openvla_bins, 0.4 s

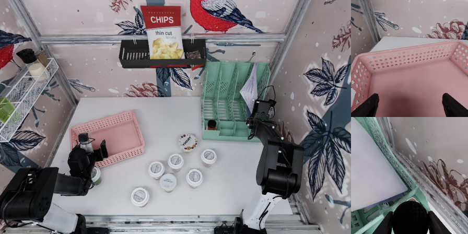R 418 28 945, 48 -1 88, 77 49 -41, 42. L -381 123 911, -13 -55 83, 99 -8 10, 85. Camera 875, -1 -64 -76

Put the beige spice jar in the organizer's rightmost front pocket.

128 130 130 129 128 128 116 128 128 128 128 128 128 255
